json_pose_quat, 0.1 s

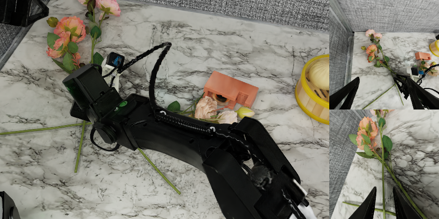R 346 285 45, 60 52 -61, 21 -84 -50, 34. L 374 401 256, 68 -22 -70, -16 -98 15, 93. Camera -116 -6 711, 58 15 -80, 26 -97 0
{"right": {"position": [0.346, 0.285, 0.045], "rotation": [0.282, -0.898, -0.013, -0.337], "gripper": 0.034}, "left": {"position": [0.374, 0.401, 0.256], "rotation": [0.101, 0.920, -0.044, 0.377], "gripper": 0.093}}

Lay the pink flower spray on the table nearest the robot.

{"right": {"position": [0.343, 0.302, 0.025], "rotation": [0.279, -0.900, -0.017, -0.333]}, "left": {"position": [0.374, 0.400, 0.256], "rotation": [0.102, 0.920, -0.045, 0.377]}}
